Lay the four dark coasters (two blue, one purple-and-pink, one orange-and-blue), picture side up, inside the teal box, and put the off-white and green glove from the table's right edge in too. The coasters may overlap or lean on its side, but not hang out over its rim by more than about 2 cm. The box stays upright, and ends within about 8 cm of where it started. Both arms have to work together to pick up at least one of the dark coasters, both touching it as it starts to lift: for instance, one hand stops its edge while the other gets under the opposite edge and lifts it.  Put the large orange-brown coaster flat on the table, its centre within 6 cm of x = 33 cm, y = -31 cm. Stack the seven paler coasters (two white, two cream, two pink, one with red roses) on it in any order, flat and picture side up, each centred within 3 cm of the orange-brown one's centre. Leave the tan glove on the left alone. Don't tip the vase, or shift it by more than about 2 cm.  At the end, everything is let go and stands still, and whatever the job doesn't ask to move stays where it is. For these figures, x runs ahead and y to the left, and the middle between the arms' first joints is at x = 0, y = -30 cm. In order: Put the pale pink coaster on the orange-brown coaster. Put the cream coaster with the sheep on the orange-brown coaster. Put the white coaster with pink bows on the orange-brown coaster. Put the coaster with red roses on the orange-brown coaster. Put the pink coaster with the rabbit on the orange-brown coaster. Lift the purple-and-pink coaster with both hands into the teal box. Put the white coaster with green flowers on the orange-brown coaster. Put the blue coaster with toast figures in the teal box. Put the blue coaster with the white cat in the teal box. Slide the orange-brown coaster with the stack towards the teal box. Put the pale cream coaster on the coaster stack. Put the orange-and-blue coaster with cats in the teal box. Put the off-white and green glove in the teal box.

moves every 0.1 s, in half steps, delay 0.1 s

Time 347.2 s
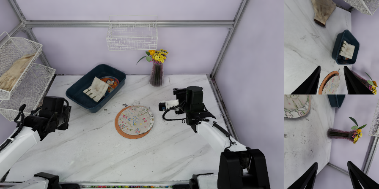C550 R538657386478549584487413548069 L407663363483573566517436575056

hold
hold
hold
hold
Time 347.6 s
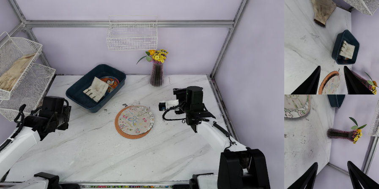C550 R538657386478549584487413548069 L407663363483573566517436575056

hold
hold
hold
hold
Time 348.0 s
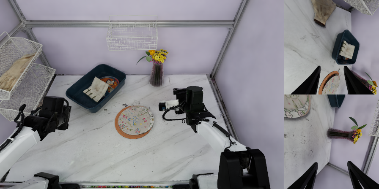C550 R538657386478549584487413548069 L407663363483573566517436575056

hold
hold
hold
hold
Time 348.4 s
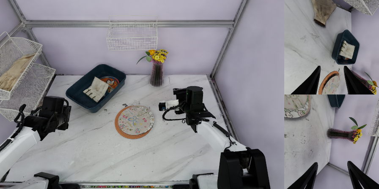C550 R538657386478549584487413548069 L407663363483573566517436575056

done
